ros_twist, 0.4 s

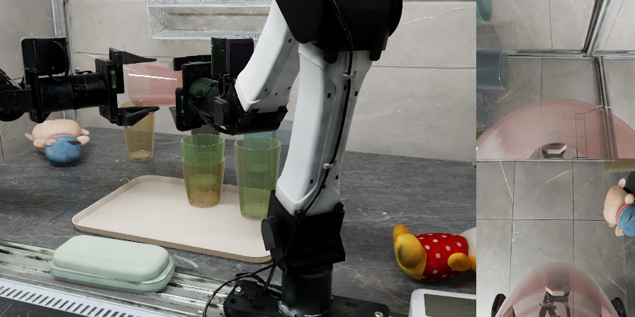R 273 -5 240, 57 82 -1, -1 0 -100, 74. L 275 49 241, 77 -64 0, 1 0 100, 82. Camera -551 -403 403, 90 31 -31, 32 -95 0

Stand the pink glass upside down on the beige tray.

right_twist: {linear: {x: 0.000, y: 0.000, z: -0.003}, angular: {x: -0.01, y: -0.01, z: 0.00}}
right_gripper: {position: 0.029}
left_twist: {linear: {x: 0.002, y: 0.002, z: 0.002}, angular: {x: 0.00, y: 0.00, z: 0.00}}
left_gripper: {position: 0.042}
